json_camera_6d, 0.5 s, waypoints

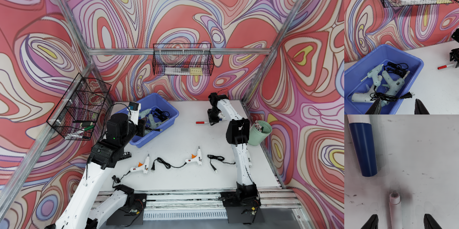R 293 50 1055, 1 58 81, 0 81 -58, 51. L -143 18 658, 26 -45 85, 96 23 -17, 40. Camera 886, 0 -63 -77
{"right": {"position": [0.293, 0.050, 1.055], "rotation": [1.000, -0.008, -0.007, 0.002, 0.811, -0.585], "gripper": 0.051}, "left": {"position": [-0.143, 0.018, 0.658], "rotation": [0.123, -0.863, -0.489, 0.956, 0.235, -0.174], "gripper": 0.040}}

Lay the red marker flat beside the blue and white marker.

{"right": {"position": [0.284, 0.015, 0.929], "rotation": [1.000, -0.006, -0.002, 0.005, 0.884, -0.468], "gripper": 0.051}, "left": {"position": [-0.143, 0.018, 0.658], "rotation": [0.122, -0.861, -0.494, 0.956, 0.236, -0.175], "gripper": 0.040}}
